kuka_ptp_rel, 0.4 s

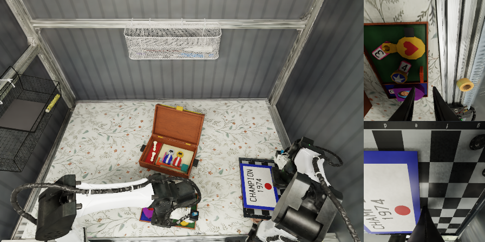R joints -34 85 56 -61 0 -27, 200 -435 75, -2 1 -100, -12 -99 0, 0. L joints -72 100 71 -60 1 29, 94 10 69, -2 0 -100, -98 18 2, 35. Camera -122 -49 882, 63 -1 -77, -2 -100 0

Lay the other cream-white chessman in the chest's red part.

R: PTP_REL {A1 4.40, A2 -1.65, A3 -1.49, A4 -0.05, A5 -0.01, A6 4.35}
L: PTP_REL {A1 0.05, A2 -0.11, A3 -0.11, A4 0.05, A5 0.01, A6 0.06}
L: GRIP(34.1)
